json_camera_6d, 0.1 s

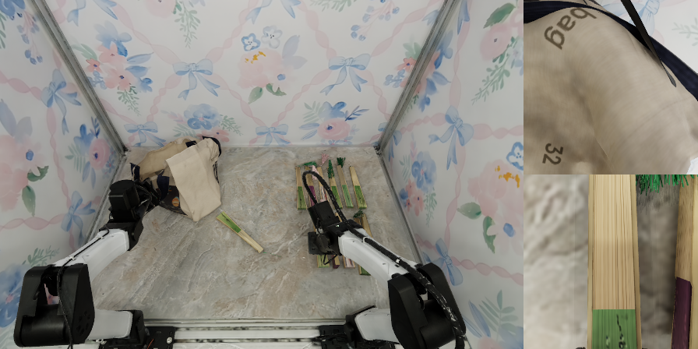R 193 233 896, 2 34 94, 100 -2 -1, 29. L -374 24 894, -11 -52 85, -47 -72 -51, 7. Camera 889, 0 -63 -78
{"right": {"position": [0.193, 0.233, 0.896], "rotation": [-0.010, -0.939, 0.344, 1.000, -0.016, -0.014], "gripper": 0.029}, "left": {"position": [-0.374, 0.024, 0.894], "rotation": [-0.874, 0.456, 0.170, -0.474, -0.721, -0.506], "gripper": 0.007}}

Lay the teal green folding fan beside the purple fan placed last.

{"right": {"position": [0.194, 0.234, 0.909], "rotation": [-0.007, -0.950, 0.312, 1.000, -0.007, 0.001], "gripper": 0.000}, "left": {"position": [-0.374, 0.024, 0.894], "rotation": [-0.874, 0.456, 0.170, -0.474, -0.721, -0.506], "gripper": 0.000}}
